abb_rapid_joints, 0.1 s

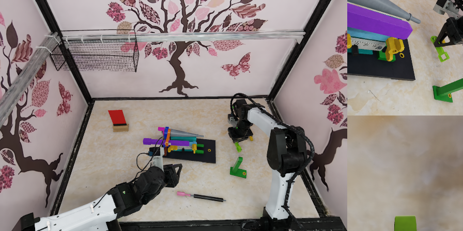R joints 6 119 92 -62 0 -5, 396 -264 52, 2 0 -100, 19 -98 0, 12. L joints -62 52 32 -7 -19 -51, 199 53 187, 70 -57 -43, -27 -76 59, 38. Camera -126 64 894, 64 -1 -77, -3 -100 0
T_ROB_R: MoveAbsJ [5.7,118.8,92.4,-62.5,-0.1,-4.8], vmax, fine, tool0;
T_ROB_R: g_MoveTo 11.9;
T_ROB_L: MoveAbsJ [-61.8,52.3,31.8,-6.7,-19.0,-50.5], vmax, fine, tool0;
T_ROB_L: g_MoveTo 37.9;

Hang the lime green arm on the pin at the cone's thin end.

T_ROB_R: MoveAbsJ [5.3,120.2,89.9,-63.6,0.6,-5.2], vmax, fine, tool0;
T_ROB_R: g_MoveTo 0.0;
T_ROB_L: g_MoveTo 37.7;
